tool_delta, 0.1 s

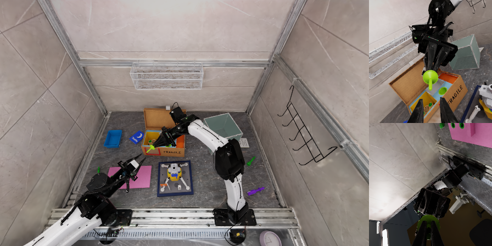R -137 638 398, -85 26 -47, 47 76 -44, 6. L -190 635 327, 63 -4 77, 69 47 -54, 20. Camera 905, 1 76 65, 100 -1 0

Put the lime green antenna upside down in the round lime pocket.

R500500500500500500494 L501499510500496500499
